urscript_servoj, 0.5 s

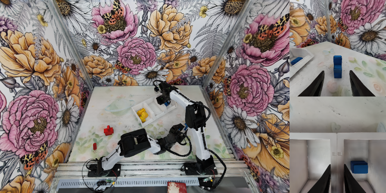R joints 22 133 114 -49 -4 -9, 495 -87 67, 32 21 -93, 53 -85 -1, 28. L joints -73 129 65 61 -26 -1, 235 -221 109, 68 -74 -5, -74 -68 -2, 55. Camera -136 54 887, 65 -1 -76, -2 -100 0
servoj([0.3922, 2.3159, 1.9899, -0.8610, -0.0759, -0.1500]) # right
rq_move(178) # right
servoj([-1.2812, 2.2589, 1.1334, 1.0645, -0.4506, -0.0154]) # left
rq_move(103) # left

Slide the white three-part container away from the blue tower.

servoj([0.3906, 2.3125, 2.0698, -0.9415, -0.0810, -0.1593]) # right
rq_move(101) # right
rq_move(101) # left
